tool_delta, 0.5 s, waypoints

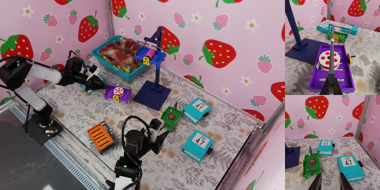R 81 797 492, 71 17 68, 69 0 -72, 29. L -208 874 812, 94 25 -22, -21 -6 -98, 8. Camera 1025, -1 76 65, 100 1 0

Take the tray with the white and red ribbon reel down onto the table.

R500500500500500500501 L441496444515503502492
